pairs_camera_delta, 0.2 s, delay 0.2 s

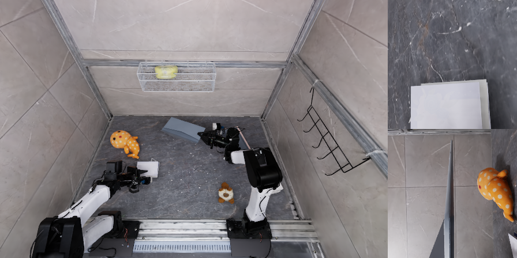R 33 30 899, -91 -30 27, -1 67 74, 5. L -259 240 875, 56 3 83, -1 100 -3, 24. Camera 894, 1 -65 -76

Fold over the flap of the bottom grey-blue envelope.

R: position x=+0 y=+0 z=+0 rotation rx=+0.0 ry=+0.0 rz=-0.1 grip=-5 | L: position x=+46 y=-48 z=-37 rotation rx=-2.2 ry=+5.2 rz=+5.6 grip=-13
